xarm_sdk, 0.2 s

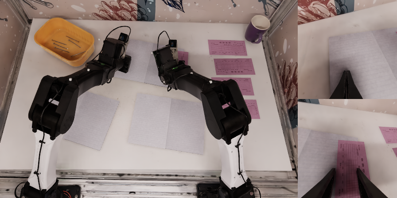R 515 -147 21, 66 -22 -71, -15 -97 16, 46. L 553 63 18, 66 -28 -69, -39 -92 0, 0. Camera -1 -3 854, 39 -4 -92, -2 -100 3
right.set_servo_cartesian([515.2, -146.7, 21.2, 167.2, -43.0, -0.1])
right.set_gripper_position(455)
left.set_servo_cartesian([552.8, 63.4, 18.0, 179.9, -46.1, -23.0])
left.set_gripper_position(0)

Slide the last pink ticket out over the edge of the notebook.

right.set_servo_cartesian([515.3, -147.5, 45.6, 167.3, -43.0, -0.2])
right.set_gripper_position(454)
left.set_servo_cartesian([549.0, 65.3, 10.8, 179.8, -44.4, -22.9])
